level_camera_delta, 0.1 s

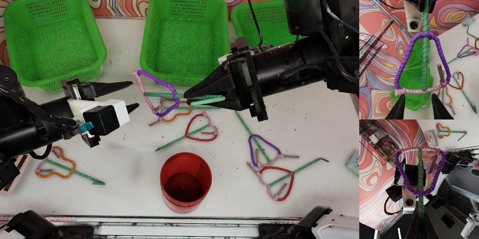R 31 308 195, -91 41 -10, 39 74 -55, 7. L -77 367 230, 83 22 52, 25 68 -68, 33. Camera 690, 3 89 45, 100 -3 0

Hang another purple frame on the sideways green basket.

R503489510502505500498 L496499477492501500501
